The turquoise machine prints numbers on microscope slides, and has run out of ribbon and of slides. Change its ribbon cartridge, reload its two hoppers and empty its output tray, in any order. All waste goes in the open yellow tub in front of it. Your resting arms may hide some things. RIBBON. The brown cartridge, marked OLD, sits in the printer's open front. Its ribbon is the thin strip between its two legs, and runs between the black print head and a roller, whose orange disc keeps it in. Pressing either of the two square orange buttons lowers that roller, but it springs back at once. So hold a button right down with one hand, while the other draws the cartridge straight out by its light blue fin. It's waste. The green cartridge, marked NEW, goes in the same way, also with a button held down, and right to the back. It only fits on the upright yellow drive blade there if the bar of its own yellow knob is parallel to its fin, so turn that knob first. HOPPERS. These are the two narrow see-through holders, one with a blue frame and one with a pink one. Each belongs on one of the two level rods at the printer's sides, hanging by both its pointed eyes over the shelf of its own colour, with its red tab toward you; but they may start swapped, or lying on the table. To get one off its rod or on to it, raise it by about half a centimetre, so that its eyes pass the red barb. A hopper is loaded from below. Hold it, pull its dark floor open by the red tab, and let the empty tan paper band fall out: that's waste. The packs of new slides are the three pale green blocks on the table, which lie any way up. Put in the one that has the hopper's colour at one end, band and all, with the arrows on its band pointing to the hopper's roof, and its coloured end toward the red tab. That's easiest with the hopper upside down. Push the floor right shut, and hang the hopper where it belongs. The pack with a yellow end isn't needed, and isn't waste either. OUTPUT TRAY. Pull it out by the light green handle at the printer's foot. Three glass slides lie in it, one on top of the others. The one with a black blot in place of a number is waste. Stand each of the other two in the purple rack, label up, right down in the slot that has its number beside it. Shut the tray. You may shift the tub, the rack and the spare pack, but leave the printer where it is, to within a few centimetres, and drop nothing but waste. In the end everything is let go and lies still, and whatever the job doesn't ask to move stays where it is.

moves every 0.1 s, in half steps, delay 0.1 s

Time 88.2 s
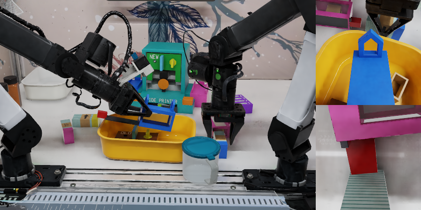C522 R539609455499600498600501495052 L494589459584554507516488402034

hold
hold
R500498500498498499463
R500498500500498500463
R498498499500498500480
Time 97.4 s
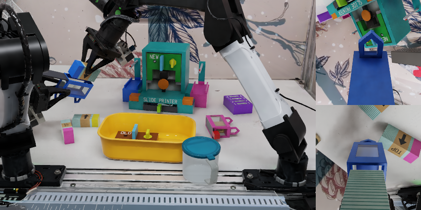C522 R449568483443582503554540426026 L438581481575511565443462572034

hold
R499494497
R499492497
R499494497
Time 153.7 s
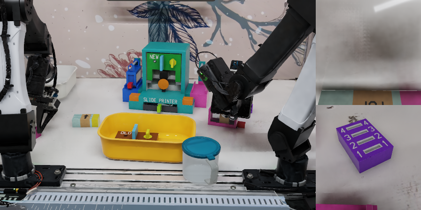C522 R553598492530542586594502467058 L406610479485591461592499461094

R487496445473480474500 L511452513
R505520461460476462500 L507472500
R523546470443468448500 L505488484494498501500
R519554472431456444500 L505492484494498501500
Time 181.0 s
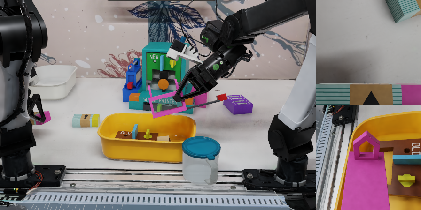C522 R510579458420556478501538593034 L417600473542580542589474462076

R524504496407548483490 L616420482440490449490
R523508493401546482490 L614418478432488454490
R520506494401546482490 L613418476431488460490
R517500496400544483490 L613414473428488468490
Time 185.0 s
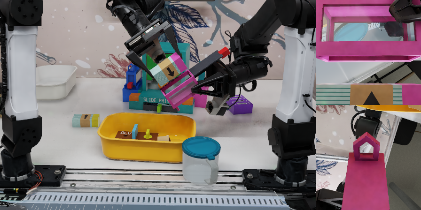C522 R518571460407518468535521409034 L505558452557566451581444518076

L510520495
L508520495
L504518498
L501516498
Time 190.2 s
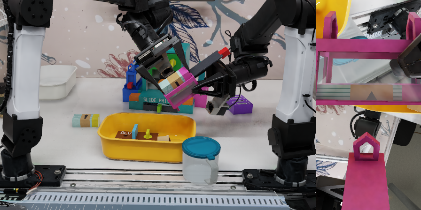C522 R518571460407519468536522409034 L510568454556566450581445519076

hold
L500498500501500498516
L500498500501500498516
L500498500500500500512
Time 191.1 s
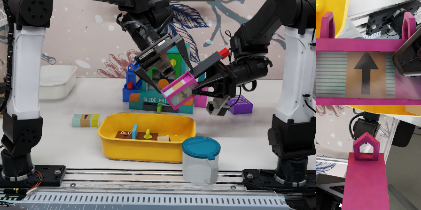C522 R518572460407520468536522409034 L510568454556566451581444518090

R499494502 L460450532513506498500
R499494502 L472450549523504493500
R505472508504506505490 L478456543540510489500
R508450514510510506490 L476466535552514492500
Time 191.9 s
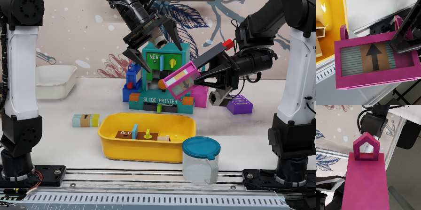C522 R520565460406519473532528409034 L504556460557575467577437492090

R499486509 L538464530600538482500
R498482511502504504490 L549470535601538484500
R500482512503504502490 L558464536604538484500
R502482513 L562458536604536484500
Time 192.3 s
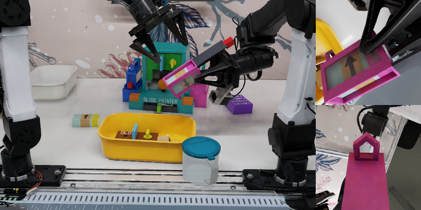C522 R520564460405519473531527409034 L509552459559580487566443450090

R501494514501502498490 L562446536606534483500
R501504514499502497490 L561438535608530481500
R502510508499500494490 L559436529605526485500
R502514504502500492490 L560436525604522487500
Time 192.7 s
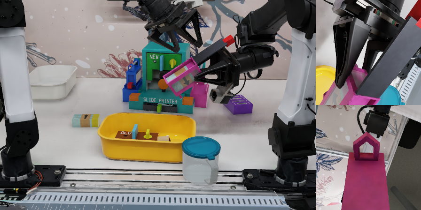C522 R520563460405519474531526408034 L518548458563577508548469418090

R504530505501496487490 L557442521595516490500
R505546503502494482490 L551450517585512491500
R503552502499492483490 L543446517567506487500
R500554504493492484490 L542446516551504482500
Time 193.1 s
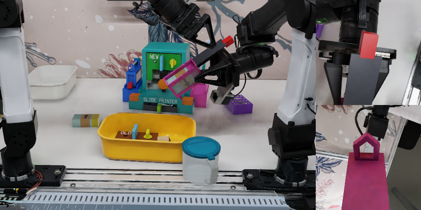C522 R520565460406521473532524408034 L527544455568569526533503406090

R500546504494492487490 L537462527534498486500
R501534503499494490490 L535486535522494490500
R501526498502494492490 L526494535516492493500
R501520498504496493490 L522498530512492496500
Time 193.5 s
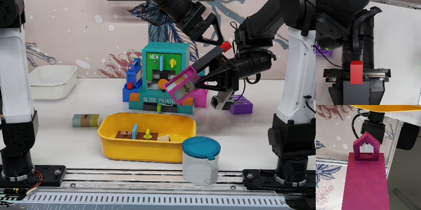C522 R520568461407523471533519408034 L531541455571562532531513406090

R501520498504496493490 L515492526512494496500
R501520498504496493490 L511488523512494496500
R501518498502496492490 L511486523511494493500
R501514498500496496490 L511488523511494493500
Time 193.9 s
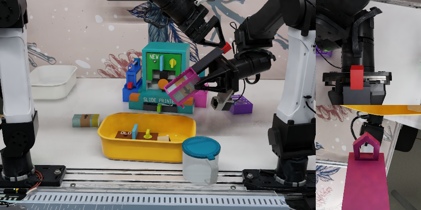C522 R520570461408525471534520408034 L532542456571562533531514406090

R500508500 L509490520510494495500
R500504500 L505496515507496497500
L503500511
L501502506
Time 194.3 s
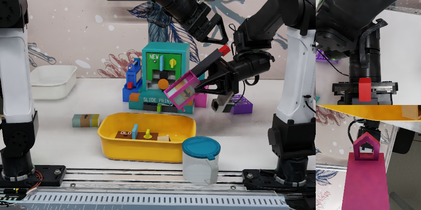C522 R520571461408526469536519409034 L533540458572559537533518407090

L498502503
hold
hold
hold
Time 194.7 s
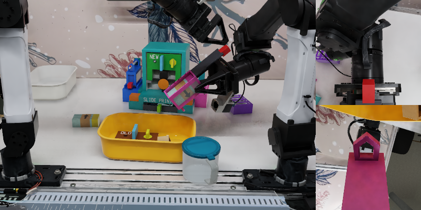C522 R520571461408526469536520409034 L533540458572559538534518408090

hold
hold
L520524513500500500460
L544548527500498500460
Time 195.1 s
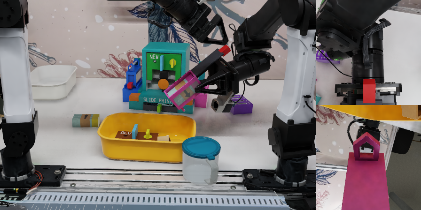C522 R520571461409526469536519409034 L533540459572559538534518408081

L541546525500500500467
L532532513499502502487
L514504499499504497493
L510482495500504493500
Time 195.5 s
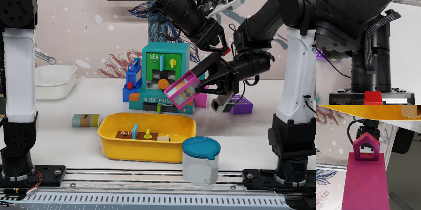C522 R520571461409526469536519409034 L537548463569561539535519408039

L521484504501504491500
L533488511502504489500
L537504513500502493500
L533516511499502497500
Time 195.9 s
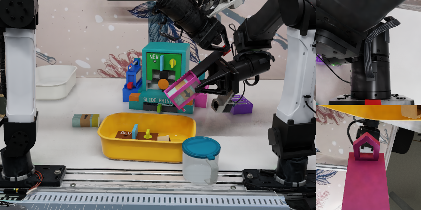C522 R520571461409526469536519409034 L539548464571559539534519408039

L523510505
L516496500
L512486500
L510488499
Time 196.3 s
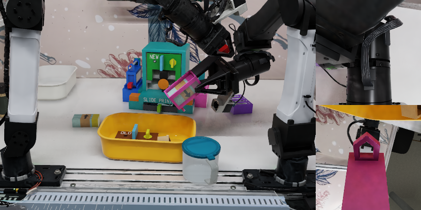C522 R520571461409526469536519409034 L542552465570560538534519408039

L507490500
L507490500
L507490500
L507492500
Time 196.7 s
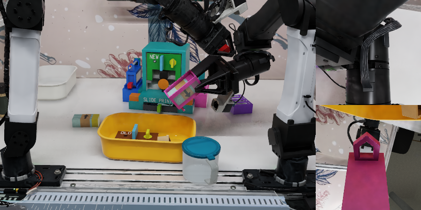C522 R520571461409526469536519409034 L542551465571559538534519408039

L504494500
hold
hold
hold
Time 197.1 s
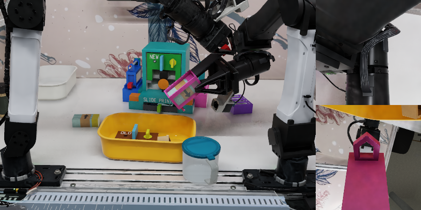C522 R520571461409526469536519409034 L543550465572559538534518408039

L498500499500500500468
L498500499500498500468
L498502499499498502485
L498502499499500502495
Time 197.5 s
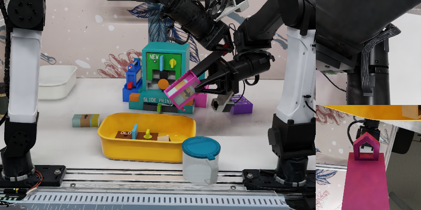C522 R520571461409526469536520409034 L543550465572559538534518408013

L498502499499500502495
L498502499500500500494
L494504499
L489508498
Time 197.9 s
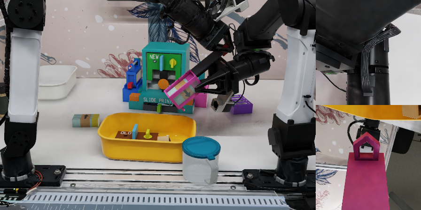C522 R520571461409526469536520409034 L543550465572559538534518408014

L485510498501500498490
L479514496
L474516496500500496490
L470518496
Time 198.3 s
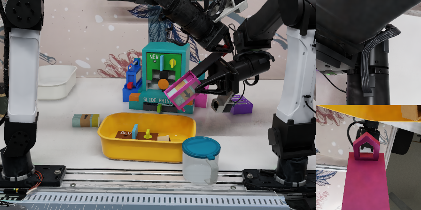C522 R520572461409527469537519409034 L543550465573557538535518408014

R500496500 L467520496
R500494500 L467518496500500500490
R502494501 L464518497
R500494500 L464520497
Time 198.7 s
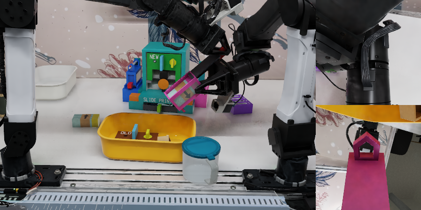C522 R520572461409527469537519409034 L541552464574555539535518408014

R500494500 L465516500500498500490
R500494500 L468516499
R499496502 L466518498
R497496501 L468518499
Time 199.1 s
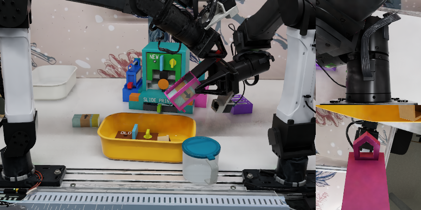C522 R520572461409527468537519409034 L539553464575553539535517408014

R497496501 L463522499499498506490
R499496502 L463524499500498507490
R499496502 L462524498499498509490
R499496502 L459526498499498509490
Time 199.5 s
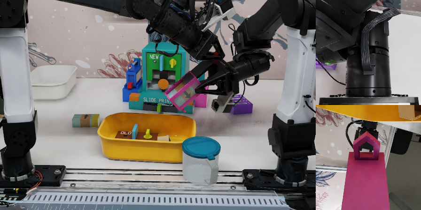C522 R520572461409527468537519409034 L538554463576553539535517408014

L459528498499498509490
L459530498499498509490
L461530499498498511490
L461530499498498511490
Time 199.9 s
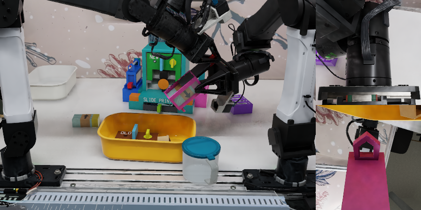C522 R520571461409526468537519409034 L535556463575553538535517408014

L459532498498498511490
L457534497498498511490
L457534497498498511490
L457536497497498512490
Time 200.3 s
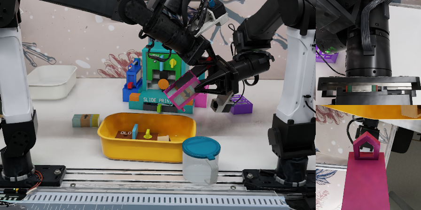C522 R520571461409526469537519409034 L533557463575554538534518408014

L457536497497498512490
L457538497497498512490
L455540496497496512490
L455540496497496512490
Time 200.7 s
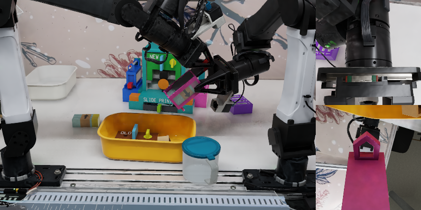C522 R520571461409526469536519409034 L532559462575554538534518408014

L457538497496496514490
L457540497496498514490
L457542497497498517490
L454546495497498517490
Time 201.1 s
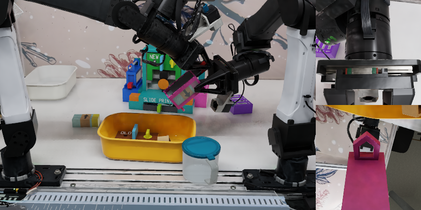C522 R520571461408525469536519409034 L530560462575554538534518408014

L454548495497496517490
L452550494496496518490
L452552494496496518490
L452554494495496520490
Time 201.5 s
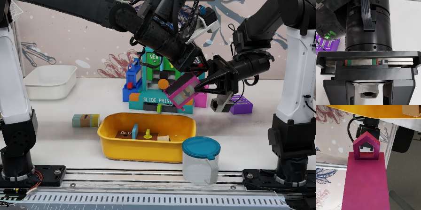C522 R520571461408525469536519409034 L529561462575554538534518408014

L448558494496498521490
L448558494495496523490
L446562493495496523490
L446564493494496525490
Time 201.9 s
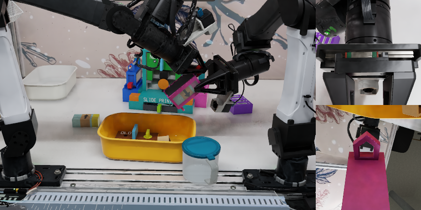C522 R520571461408525469536519409034 L527562461575554538534518408014

L443568493493496526490
L440572491494496529490
L435576491493496531490
L434582490493496531490
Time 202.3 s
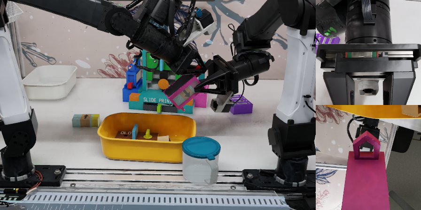C522 R520571461409526469537519409034 L527562461576553538534517408014

L432584489492496533490
L433584491492496535490
L500500500500500500490
hold
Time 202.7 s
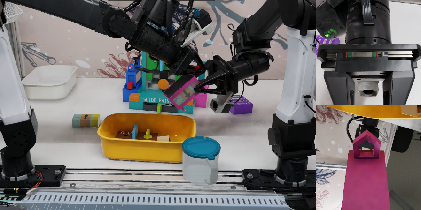C522 R520571461409526468537519409034 L527562461577551538534517408014

L497504498
L496506500
L496506500
L496506500
L496506500499500502523
L496506500499500502524
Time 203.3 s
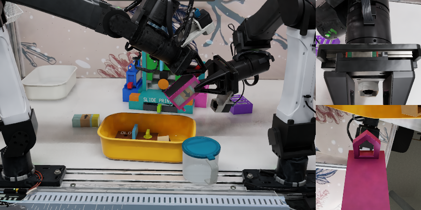C522 R520571461409525469537519409034 L527562461577551538534517408016

L496506500499500502518
L497504498
R499502497
R499502497
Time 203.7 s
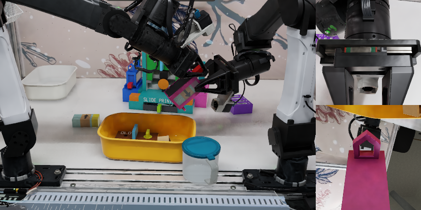C522 R520571461408525469536519409034 L527562461577552538534518408036

L471500489498496503500
L444498480496494510500
L431480479499492506500
L429464482500492500500
R500500512533494499490 L444472492501490498500
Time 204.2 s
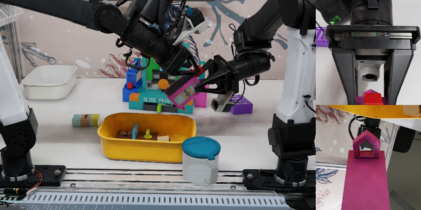C522 R520571461408525469536519409034 L522561460575554539535517408036

R497498524563490501490 L453490500501490503500
R497492536587488499490 L459504505500486504500
R499490539596486496490 L459506510497484505500
R501492545599486488490 L454504514496482502500
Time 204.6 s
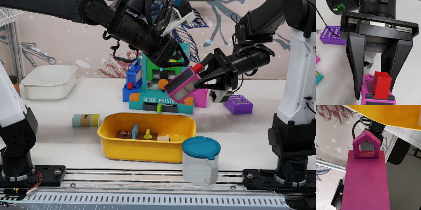C522 R520568464409531474538542418034 L514556459574552542540516410036

R501492552600486479490 L454502518496480500500
R500494561601490468490 L453506523493476500500
R501494571602494459490 L451514531492474502500
R503504575598500452490 L451516534490472501500
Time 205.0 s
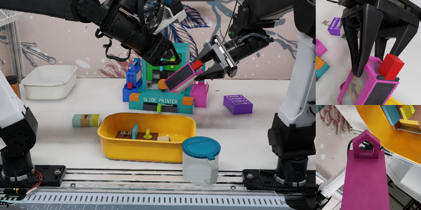C522 R520565468413548485547569446034 L509555461571554546546513412036

R507512580593506447490 L449516534490472501500
R509518588588512444490 L448512531491472499500
R514518595584516443490 L446508530493472500500
R515518605579522443490 L446504528494472499500
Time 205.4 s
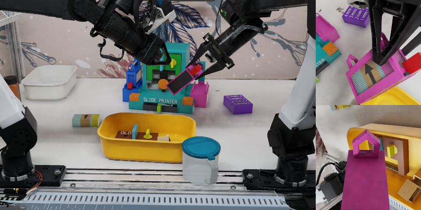C522 R520568472428569503566571474034 L503557466565556551557509418036

R516518611577526444490 L444502527497472498500
R517514614576530445490 L442498526497472498500
R517508614576532448490 L441498527499472497500
R521504611577534451490 L441496527499470497500
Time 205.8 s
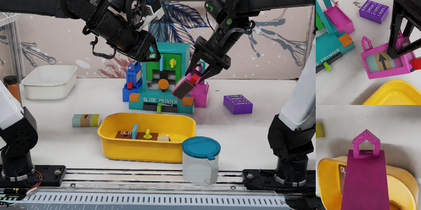C522 R521573478449583524583554489034 L496556470560556557566505425036

R523500608578538454490 L441496527499470497500
R522492605578540456490 L440498524499470497500
R522482602581542460490 L439500526498470496500
R520472601583544464490 L441504527497468498500
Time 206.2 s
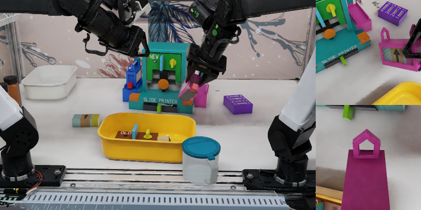C522 R522578483471584545594534496034 L489554473554555564575502434036

R522466598585548465490 L441506527497468498500
R522466591585548465490 L445508525498468499500
R522464584584546467490 L445506525498470499500
R521464576580544469490 L450502524499472497500
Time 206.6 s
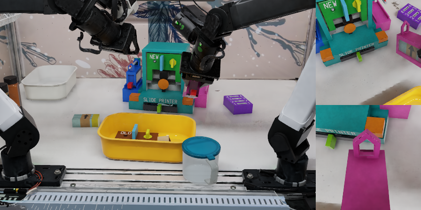C522 R523582488491575566599515496034 L482554477546555569584499445036

R522464567576544472490 L456500522500476496500
R520462559565538479490 L467500515502482497500
R520464552557534483490 L475502510503488499500
R521458546549530493490 L482504506502492501500
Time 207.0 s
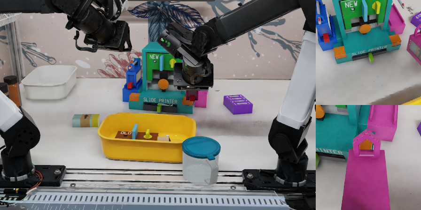C522 R523585492506562578600500492034 L477553480541555573588496453036

R520456540544528497490 L485506505502494501500
R519454535540524499490 L486506503502494501500
R518456532538524500490 L487504502502494501500
R518458532538522500490 L489504503
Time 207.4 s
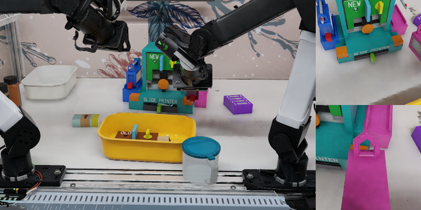C522 R523585493510559580599498489034 L477553481540555574589496454036

R516458531538522500490 L492502502
R517458529535522500490 L494502501
R517460527531520500490
R516460524528518501490
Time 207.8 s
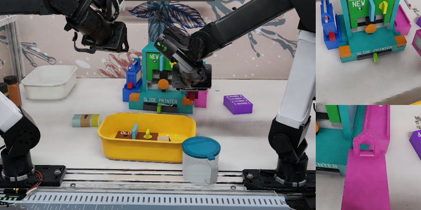C522 R523584495512555583599499487034 L475554481539554575590497456036

R516464519524516499490
R517472515518512497490
R515480509513510494490
R513488506508508495490
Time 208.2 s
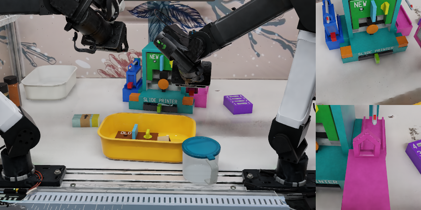C522 R524581497515548586598502482034 L475554481538554575590497457036

R511494502505504496490
R507498500
R503500499
hold
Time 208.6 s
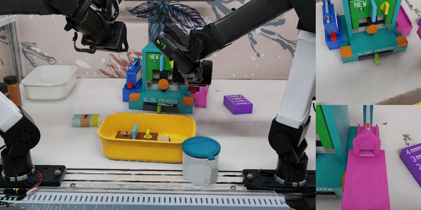C522 R525580498518545588598501479034 L475554481538554575590497457036

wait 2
R495520527499494502490
R488544554501490506490
R493556573501492506490
R492560577500492504490
